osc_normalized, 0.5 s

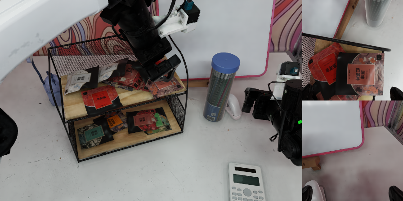R 413 -314 100, 94 -12 -33, -15 -99 -5, 94. L 383 -17 241, 35 -29 -89, -88 -44 -21, 94. Camera -65 -5 572, 70 1 -71, -1 -100 -2

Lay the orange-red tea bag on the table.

[0.000, 0.000, 0.000, 0.000, 0.000, 0.000, -1.00, 0.002, 0.001, 0.003, 0.000, 0.000, 0.000, -0.99]
